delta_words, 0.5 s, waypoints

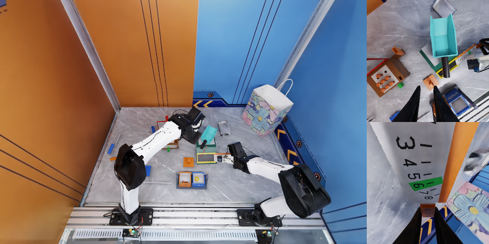R 325 836 430, 29 77 57, -3 -59 81, 21. L 49 689 468, 24 91 34, 81 1 -59, 24. Camera 879, 0 76 64, 100 0 0

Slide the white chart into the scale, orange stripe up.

R left 14 down 3 near 1 tipleft 1 close 21 L tipaway 0 open 1
